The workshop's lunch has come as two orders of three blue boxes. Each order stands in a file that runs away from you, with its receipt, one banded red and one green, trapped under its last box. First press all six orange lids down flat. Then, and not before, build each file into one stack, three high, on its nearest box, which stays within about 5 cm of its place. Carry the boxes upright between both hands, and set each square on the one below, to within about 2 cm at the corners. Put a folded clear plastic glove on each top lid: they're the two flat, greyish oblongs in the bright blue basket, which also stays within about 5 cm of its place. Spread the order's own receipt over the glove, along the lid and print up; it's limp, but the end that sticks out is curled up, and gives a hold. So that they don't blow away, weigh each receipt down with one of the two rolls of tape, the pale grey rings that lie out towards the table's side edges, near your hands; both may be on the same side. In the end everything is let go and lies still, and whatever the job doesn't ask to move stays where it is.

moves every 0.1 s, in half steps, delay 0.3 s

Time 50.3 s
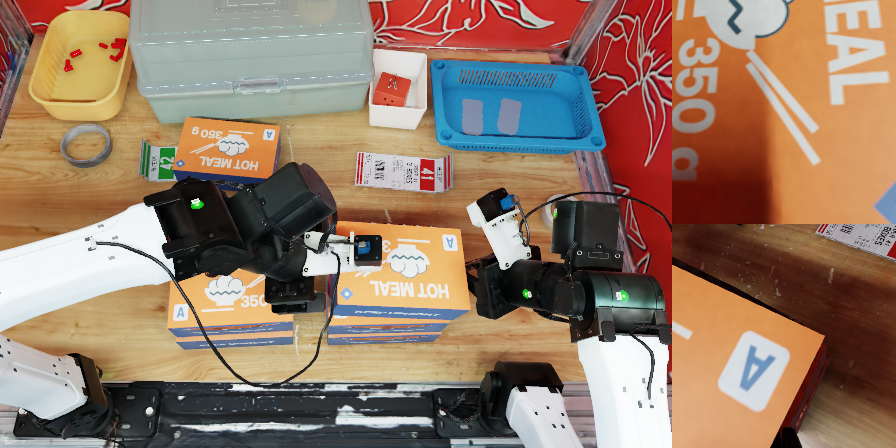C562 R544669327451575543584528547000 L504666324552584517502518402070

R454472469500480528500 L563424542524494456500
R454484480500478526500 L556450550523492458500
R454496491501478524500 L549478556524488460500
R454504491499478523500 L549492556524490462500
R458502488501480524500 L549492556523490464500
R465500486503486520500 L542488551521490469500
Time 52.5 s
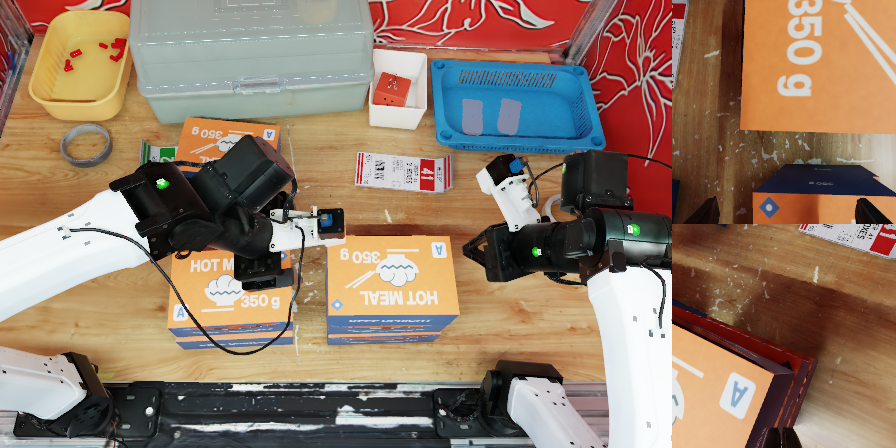C562 R547664337455583532588535533000 L491669336549585519508518402070

R480498567473552492500 L421534546499508508500
R473508563475548492500 L424538545497508507500
R470514559477546493500 L425544543494510509500
R467518556481544495500 L426542542494510509500
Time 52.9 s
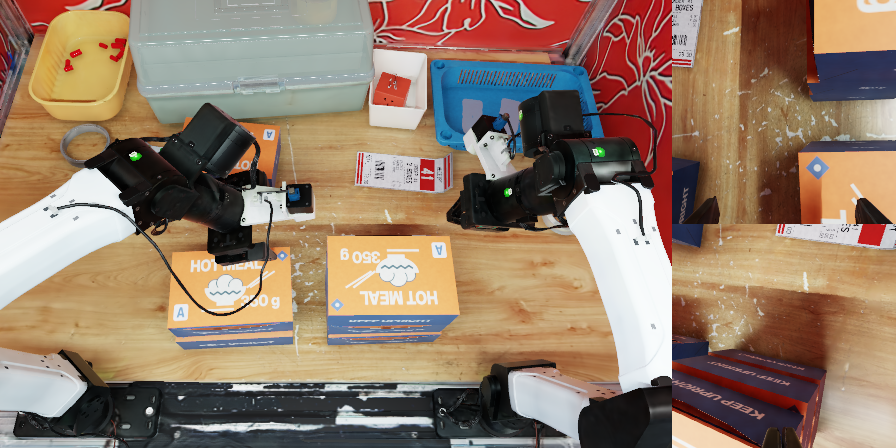C562 R542665349461589523592538510000 L481671345551584519507518402070

R463518554483542493500 L428538540495510507500
R460520553486536492500 L430530541496510505500
R456518556490534494500 L433524545499510504500
R458520557494530493500 L431524544497512503500
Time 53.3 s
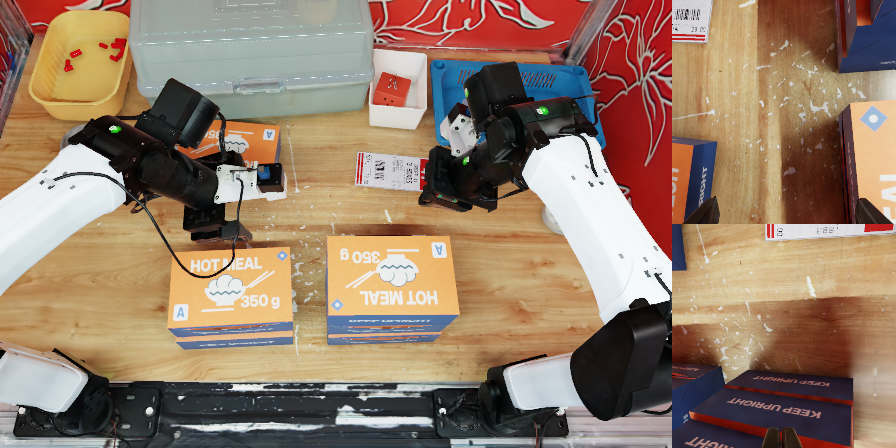C562 R534671357465592515592537489000 L472676353551584516504516401070

R458518557496526494500 L432526542497512503500
R457516560500520494500 L431528539495512502500
R456516562503516493500 L432528536495510502500
R456516562507510492500 L430528535493510502500
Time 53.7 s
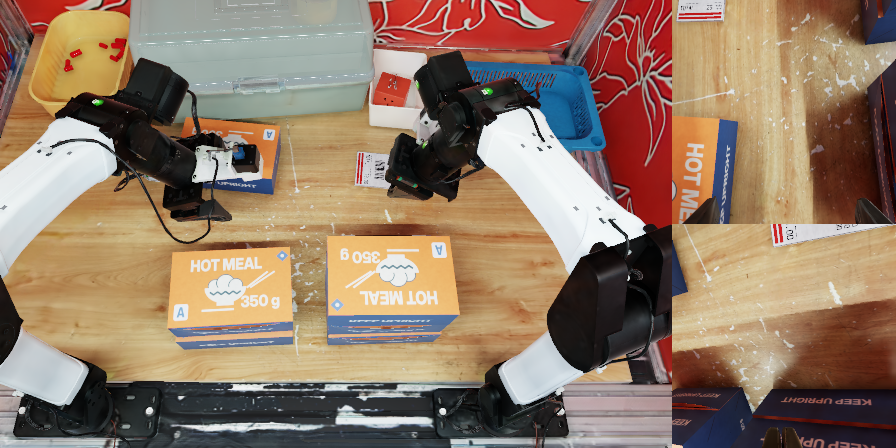C562 R524677364466594510590535476000 L464678363553583515501517401070

R456516562512508492500 L431528533493510502500
R455514564516504493500 L431530533491510501500
R454514568518500492500 L432530531491512501500
R451514571522496494500 L434528530492512499500
